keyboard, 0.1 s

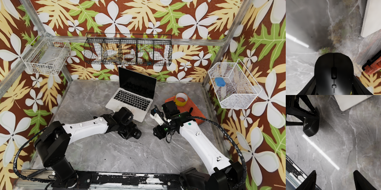R 92 735 319, -34 92 18, 75 15 64, 63. L -54 822 351, 49 86 13, 55 -42 72, 56. Camera 888, 0 79 61, 100 0 0

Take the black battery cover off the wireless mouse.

R> a9 r5 s2 k2 e1 j4 x2 L> a2 r8 w3 i1 l3 x11
